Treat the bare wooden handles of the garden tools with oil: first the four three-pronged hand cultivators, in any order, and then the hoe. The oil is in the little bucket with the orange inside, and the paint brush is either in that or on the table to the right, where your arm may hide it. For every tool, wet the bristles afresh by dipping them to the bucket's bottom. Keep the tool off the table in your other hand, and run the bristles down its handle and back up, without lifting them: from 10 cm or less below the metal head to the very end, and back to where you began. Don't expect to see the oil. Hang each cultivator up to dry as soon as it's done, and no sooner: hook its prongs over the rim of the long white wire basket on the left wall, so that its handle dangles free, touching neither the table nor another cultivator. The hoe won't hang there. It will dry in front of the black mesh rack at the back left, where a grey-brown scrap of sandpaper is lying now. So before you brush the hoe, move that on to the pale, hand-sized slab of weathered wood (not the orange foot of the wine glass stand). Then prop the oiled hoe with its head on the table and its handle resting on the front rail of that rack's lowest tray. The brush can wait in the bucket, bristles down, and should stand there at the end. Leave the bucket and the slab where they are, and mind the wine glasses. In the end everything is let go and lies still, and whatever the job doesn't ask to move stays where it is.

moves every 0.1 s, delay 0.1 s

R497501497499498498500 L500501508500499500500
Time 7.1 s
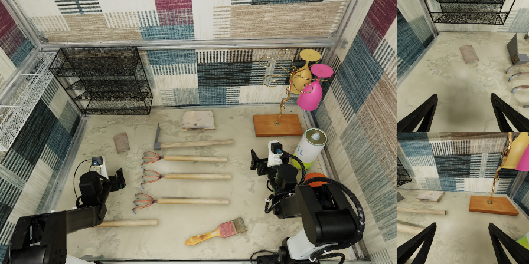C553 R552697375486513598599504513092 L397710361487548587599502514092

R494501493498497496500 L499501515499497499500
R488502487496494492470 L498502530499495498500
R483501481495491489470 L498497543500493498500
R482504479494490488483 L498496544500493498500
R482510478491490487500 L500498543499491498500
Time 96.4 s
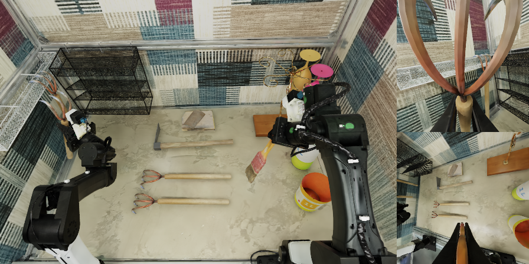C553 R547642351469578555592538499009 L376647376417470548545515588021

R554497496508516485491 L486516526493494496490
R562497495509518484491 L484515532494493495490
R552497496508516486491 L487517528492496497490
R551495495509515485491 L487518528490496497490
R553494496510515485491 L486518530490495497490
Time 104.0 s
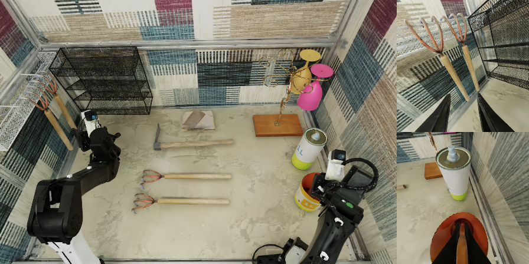C553 R593687340519565574597500475009 L379670387423500564559538571044

R500492501 L533514494484521500500
R500494501 L533515493483521500500
R500495501 L532516492482521501500
R500495502 L532516491482521501500
R500495502 L533516491482521502500
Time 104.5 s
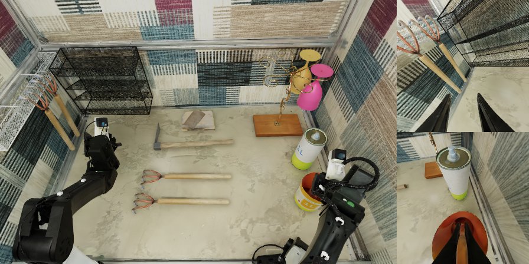C553 R593686340518566573597501475009 L392675383447517583577549540044

R500495502 L533518490481521502500
R500497501 L533518489481522503500
L532518488481522503500
L532519487482522503500
L533519487482522503500
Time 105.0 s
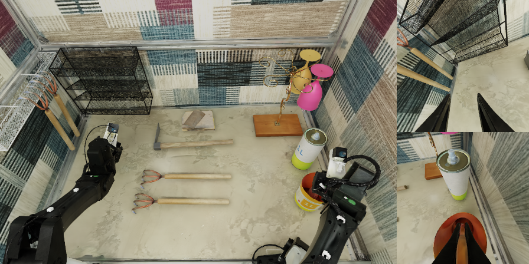C553 R593685340518567572597501475009 L403681379472535589584554505044

L533520487482522503500
L533519487482522504500
L533515487483522504500
L533510488484523504500
L532504490486523503500
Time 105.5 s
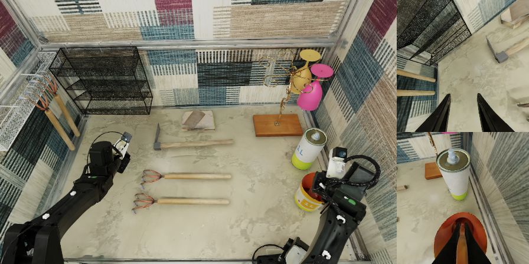C553 R593685340518567572597501474009 L414691372496557582580551468044

L532501491486523503500
L532504491486523503500
L533507490485523503500
L532514489484523503500
L532519487482523503500
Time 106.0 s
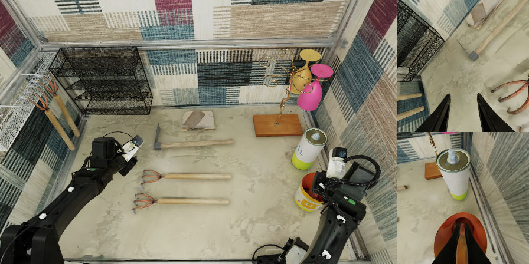C553 R593685340518567572597501474009 L426692369518570569567544439044

L531520486482524503500
L531518486482524503500
L531517485483524503500
L531517484483524503500
L531518482482525503500
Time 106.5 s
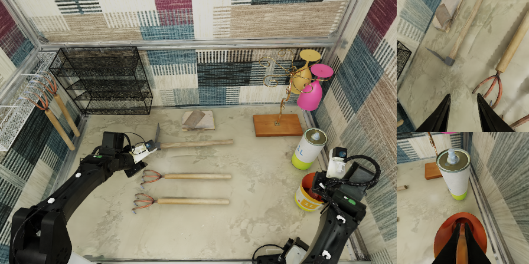C553 R593685340518567572597501474009 L437698365533582546546529416044

L530518482482524503500
L527517482483523503500
L521514482486518502500
L517512483488516502500
L514510485489514502500
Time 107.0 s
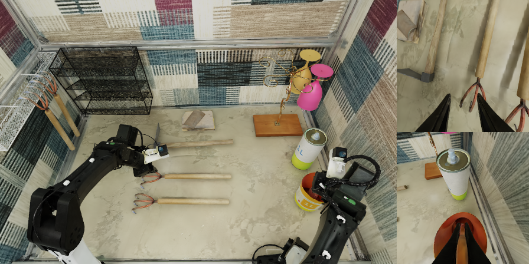C553 R593685340518567572597501474009 L446702361541589523524514404044

L514509488490513502500
L512509489491511502500
L510509488491510502500
L509508489492510502500
L510508490492509502500
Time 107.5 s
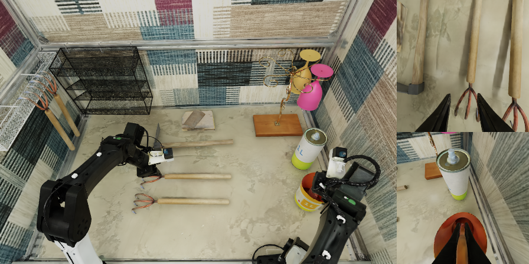C553 R593685340518567572597501474009 L450704359542590511513506401044

L510507490492509502500
L507507490493507502500
L504505491495506502500
L502505492496504502500
L502504494496503501500
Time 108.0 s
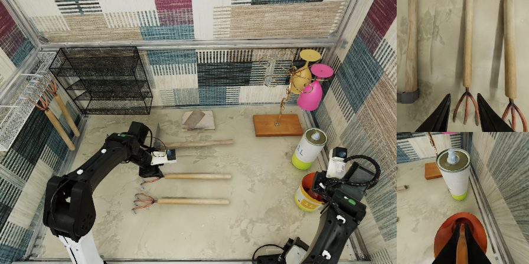C553 R593685340518567572597501474009 L451705358542591506508503400044

L502504494496503501500
L502504494497503501500
L502504495497503501500
L501503496
L500501499
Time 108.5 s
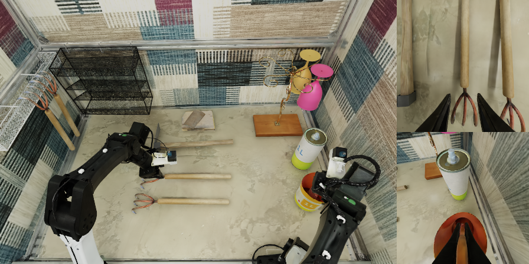C553 R593685340518567572597501474009 L452706356541591502505500400044

L500500500
hold
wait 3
R500498500 L502504501
R499497499 L504508501
R499491499499500501491 L508517501
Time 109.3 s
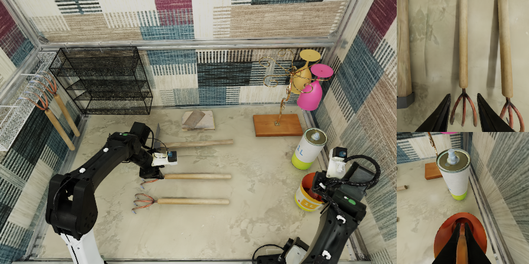C553 R593684340519566573597501475009 L452706356541591501504499400044

R497486498497500502491 L513526501
R496479497497500502491 L515534500
R495477495496500503491 L515537500500499501500
R495476493495500503491 L511531502
R496475492495500504491 L507522504
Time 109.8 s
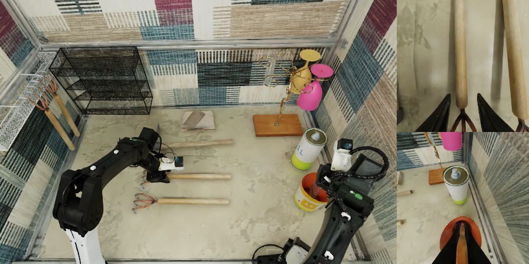C553 R593672342519565574597500475009 L458716355541591499501499400044

R495475492495500504491 L502513504
R495475491495500504491 L499509503
R494476491495500504491 L497508501
R494476491495500504491 L497508499
R494475491494500504491 L497508498
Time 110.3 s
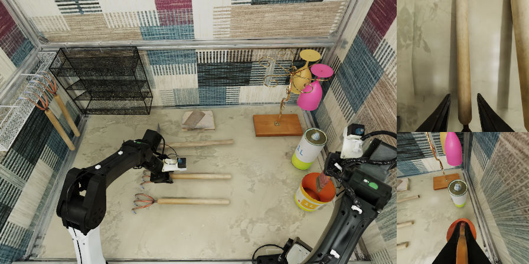C553 R593656342519564574597499475009 L460718357542591502501501400044

R494474491494500504491 L496508498
R487475496495500506491 L496507498499499502460
R479478501496500509491 L497505499499499501460
R468490506495501513491 L498503500500499501478
R463501508494503516491 L498503500500500501480
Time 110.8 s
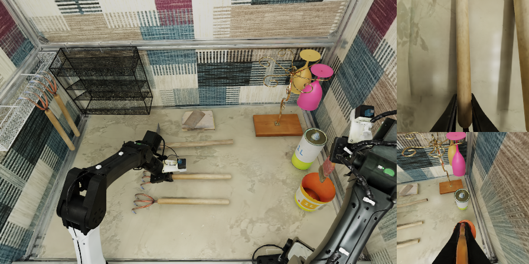C553 R589642344516564575598502478009 L459719356542591501503500400021

R462509508493505518491 L498503500500500501479
R464511508493507519491 L498503500500500501479
R465509509493509518491 L498502500
R465507510494509518491 L498502500
R478506506495509514491 L498502500
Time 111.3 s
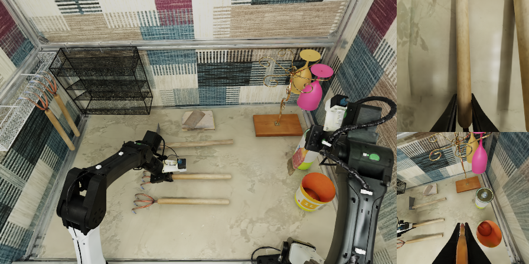C553 R569641352498568573596522482009 L459719356542591501503500400021

R479506507495509514491 L498498500
R475505510495508514491 L498493499
R466504514496506515491 L498488499
R476504511497506512491 L499487499
R477502513498508512491 L498476499500499501490
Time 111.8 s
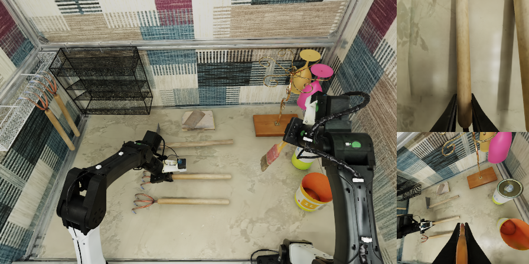C553 R554643356486571569590538479009 L459719356542591501503500400021

R474500515498508513491 L497464499
R466500519498506515491 L496453499500498502490
R476500516499506512491 L498454500
R477503517499508512491 L496451499504497502490
R474504518499508513491 L495448497506495502490
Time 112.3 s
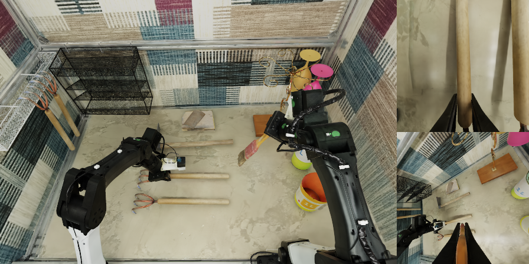C553 R543644361478570568583550475009 L457715355536593498505496400021

R467508522498508515491 L493443497508493503490
R478510519497507511491 L497448500509495501490
R478514520496508511491 L497451500509493502490
R476517521496509512491 L495454499510492503490
R468520523495509514491 L492453497510490505490
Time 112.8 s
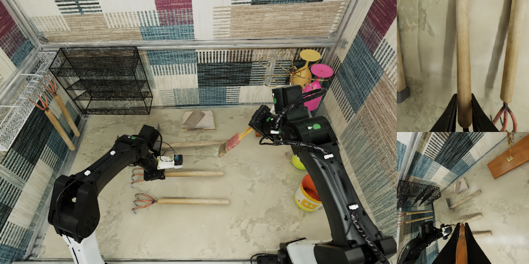C553 R532645367471568567574561470009 L453708354527596504513501401021

R478518519496508511491 L494456497510492502490
R478517521496509511491 L492458496509492503490
R476516521496509512491 L491461494509491504490
R468518524496509514491 L488460493509489506490
R477517520496507511491 L492463494508492504490
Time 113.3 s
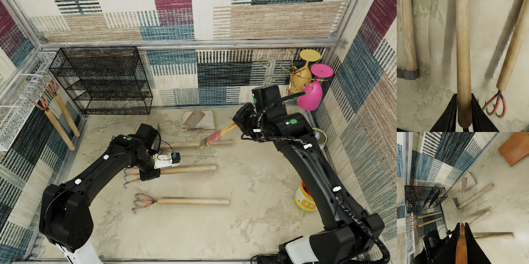C553 R518651375463566565560570462009 L447701352513598514523510403021

R477517519496507511491 L491461495509491504490
R474515519496507512491 L489460495510490505490
R465517520495506513491 L487458495511488506490
R473516516495504510491 L491460496510491504490
R472514513494502509491 L489460496511491504490
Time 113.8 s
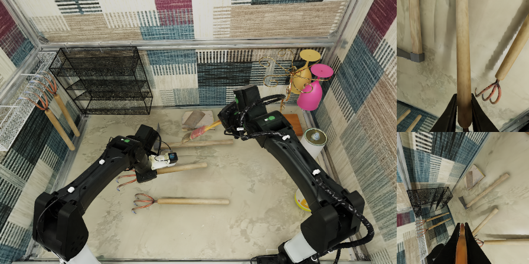C553 R506658381458566563548574454009 L443696350499598519532519407021

R469508510494500510491 L488460496511490505490
R459506510493497511491 L486457495512488507490
R468504507495497509491 L489459497511491504490
R468506505493496508491 L488458497512490504490
R467507503492495508491 L487456498513489505490
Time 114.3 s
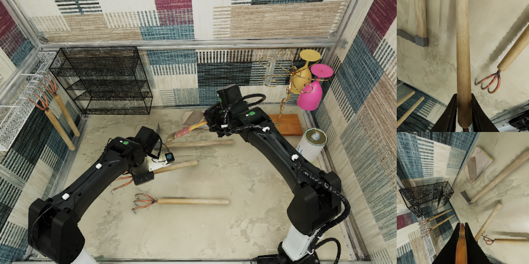C553 R494662385450567556542575449009 L438692347486597522538526411021

R459508504490493509491 L485452498514488507490
R468511500491494506491 L489454500514491504490
R468514498489494506491 L487454499514490505490
R467513497488493506491 L484454497514489506490
R460512499487492507491 L482452496514487508490
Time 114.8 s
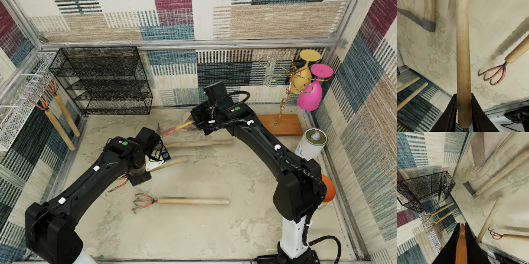C553 R480664388440565546539574446009 L433687345473593525544535417021

R470513496489493505491 L485455498514490505490
R472517493487493504491 L485457497514490505490
R475516491487493504491 L486459497513491505490
R473512494488493505491 L486459497513491505490
R476514492489493504491 L488460498513492504490
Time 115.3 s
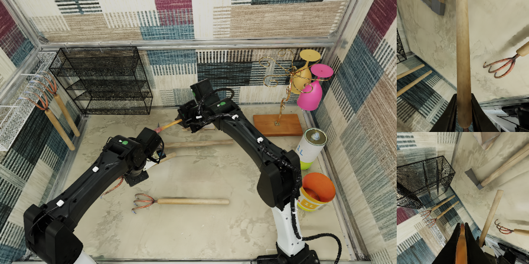C553 R468667389431564535538572442009 L430682344462589527547543423021

R484514491490494502491 L489463499512494503490
R490513489490494501491 L491466499511495502490
R493511487491494500491 L493468500510497501490
R494511487491494500491 L495469501510497500490
R495512486491494499491 L495469501510498500490
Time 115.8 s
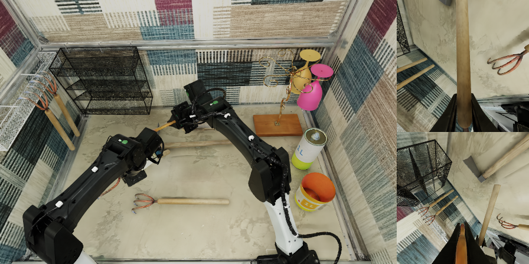C553 R461669388426563524539569439009 L427680343457586527549548427021

R495513486491493499491 L495469501510498500490
R496513488492494498491 L496470501510498500490
R499513487493494498491 L496474501509498499490
R501513486494494498491 L496479500507499499490
R502512487495495498491 L497481500506499499490
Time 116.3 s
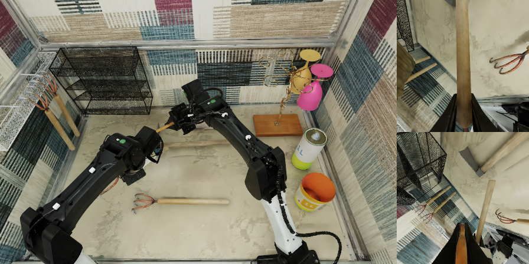C553 R459670385424563517541566437009 L427677344456585529549550429021

R502511490496496498491 L497481500506499499490
R502512491496497497491 L497483500506499499490
R502512492496497497491 L498488500505499500490
R502511492496497497491 L499495500
R502511493497497498491
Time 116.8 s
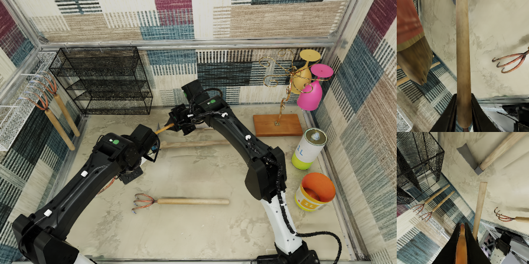C553 R459670384424564515542565437009 L426671343456583534551554433021

R501509495498498498491 L501503502
R501508496 L501503502
R501507497 L501503502
R501506498 L501503502
R501502499 L501502502
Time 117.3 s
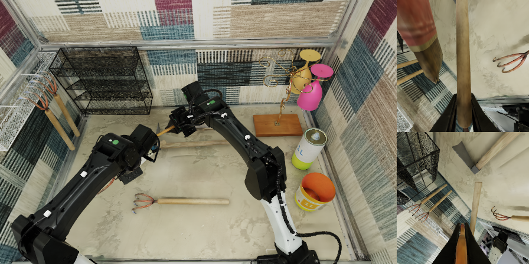C553 R459672383425565512544563437009 L426671343456583534550554433021

R500501500 L501502502
L501502502
L501502501
L501502501
hold
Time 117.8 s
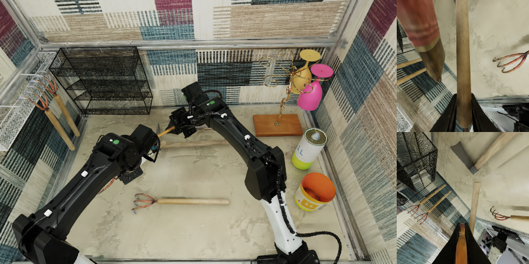C553 R459673382425566512545563436009 L426672343456583534550554433021

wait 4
R501500499500500500491
R502501498500499499491
R504504495499498497491
R506504491499496496491
R507507489499495495491
